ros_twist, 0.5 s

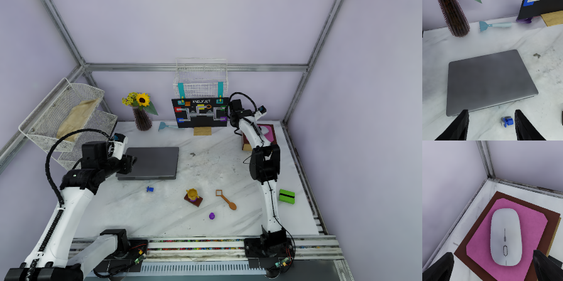R 565 -304 162, 48 -64 -61, -86 -47 -19, 89. L 298 281 235, 73 -16 -67, -21 -98 0, 48. Camera -130 -54 881, 63 -1 -78, -1 -100 1

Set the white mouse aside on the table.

right_twist: {linear: {x: 0.023, y: -0.032, z: -0.010}, angular: {x: 0.02, y: 0.01, z: -0.04}}
right_gripper: {position: 0.091}
left_twist: {linear: {x: 0.000, y: 0.000, z: 0.000}, angular: {x: 0.00, y: 0.00, z: 0.00}}
left_gripper: {position: 0.048}
